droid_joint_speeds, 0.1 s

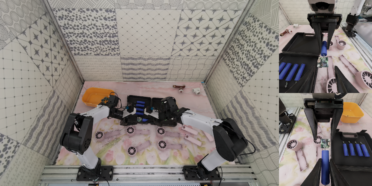R joints 33 93 56 -13 -39 -37, 275 -2 131, 7 80 -59, 100 -9 0, 18. L joints -15 97 57 -31 63 69, 278 80 131, -9 -91 -41, -100 9 2, 50. Camera -120 62 886, 64 -1 -77, -1 -100 1

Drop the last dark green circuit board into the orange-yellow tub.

[0.00, 0.00, 0.00, 0.00, 0.00, 0.00, 0.93, -0.09, 0.00, -0.05, 0.21, -0.04, -0.18, 0.45]
